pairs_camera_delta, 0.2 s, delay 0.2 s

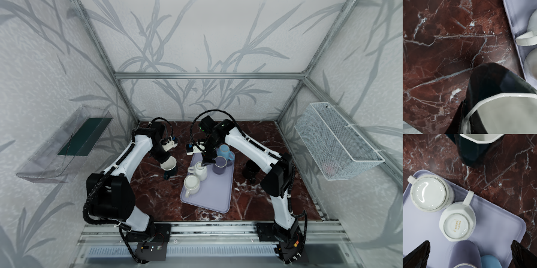R 0 119 710, -42 61 67, -23 -78 58, 94. L -202 140 739, 6 56 83, 77 50 -40, 6. Camera 799, 0 -64 -77

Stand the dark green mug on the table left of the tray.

R: position x=+17 y=+30 z=+18 rotation rx=-2.3 ry=+0.6 rz=-8.9 grip=-1 | L: grip=-6
